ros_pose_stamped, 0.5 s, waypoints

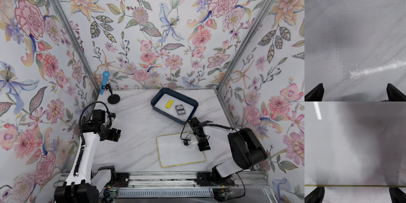R 219 -279 14, 4 -32 -95, 99 12 0, 93. L 218 310 163, 33 -8 -94, -23 -97 0, 92. Camera -124 61 886, 64 0 -77, -1 -100 -1
right_pose: {position: {x: 0.2190, y: -0.2788, z: 0.0142}, orientation: {x: 0.654, y: 0.739, z: -0.107, w: 0.122}}
right_gripper: {position: 0.0926}
left_pose: {position: {x: 0.2184, y: 0.3096, z: 0.1626}, orientation: {x: 0.978, y: -0.114, z: 0.172, w: 0.020}}
left_gripper: {position: 0.0919}

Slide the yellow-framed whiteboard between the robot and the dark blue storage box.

right_pose: {position: {x: 0.2224, y: -0.1937, z: 0.0126}, orientation: {x: 0.653, y: 0.747, z: -0.080, w: 0.100}}
right_gripper: {position: 0.0932}
left_pose: {position: {x: 0.2181, y: 0.3093, z: 0.1627}, orientation: {x: 0.978, y: -0.114, z: 0.172, w: 0.020}}
left_gripper: {position: 0.0921}
